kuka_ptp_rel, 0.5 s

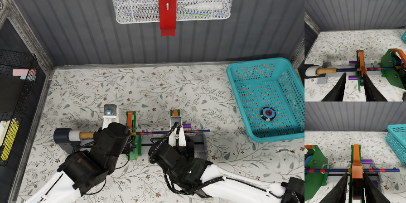R joints 55 95 58 -8 46 35, 325 -29 157, 86 1 -51, 3 -100 2, 35. L joints -40 71 56 -30 -31 -24, 317 156 226, 80 1 -60, -2 -100 -4, 35. Camera -16 -7 924, 53 7 -85, 2 -100 -7

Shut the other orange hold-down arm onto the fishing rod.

R: PTP_REL {A1 1.12, A2 -4.26, A3 9.60, A4 -13.98, A5 1.00, A6 0.90}
R: GRIP(35.5)
L: GRIP(36.1)
